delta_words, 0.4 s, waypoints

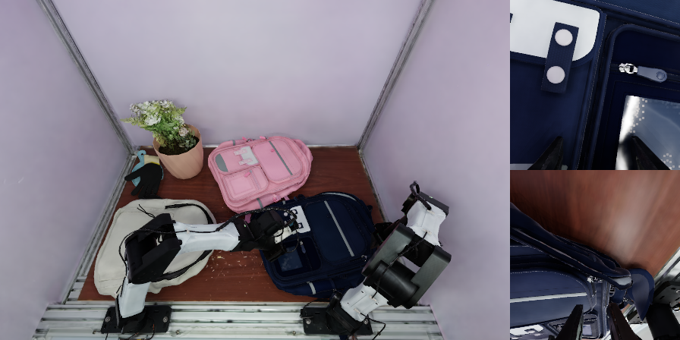R 384 774 303, -20 98 -5, 20 -1 -98, 21. L 77 830 349, 52 82 23, 39 1 -92, 57. Camera 876, -1 77 64, 100 1 0

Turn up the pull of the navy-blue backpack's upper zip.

R left 8 down 23 away 5 tipleft 3 open 1 L left 11 down 25 near 11 tipnear 3 cw 1 tipleft 4 close 1
